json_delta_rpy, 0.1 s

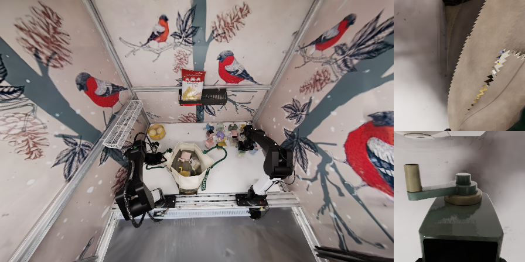R 338 -317 98, 9 -1 -100, 0 -100 1, 54. L 222 281 174, 25 -53 -81, -5 -84 54, 10. Camera -120 59 884, 65 -1 -76, -2 -100 0

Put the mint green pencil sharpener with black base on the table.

{"right": {"position": {"x": 0.2, "y": -0.2, "z": -2.4}, "grip": 0.15}, "left": {"grip": 0.05}}
